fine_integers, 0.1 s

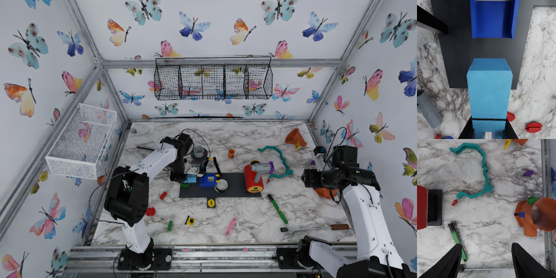R 246 -347 191, 47 0 -88, -1 -100 -1, 65. L 302 184 86, -1 -1 -100, -100 -2 1, 25. Camera -114 60 881, 63 0 -77, -1 -100 0
24629,-34725,19067,-30426,148,-7668,6534,30199,18408,8612,22293,-21944,28,2528

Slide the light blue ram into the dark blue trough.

24642,-34733,19086,-30424,149,-7682,6434,30305,17737,8133,22262,-22089,-1,1434
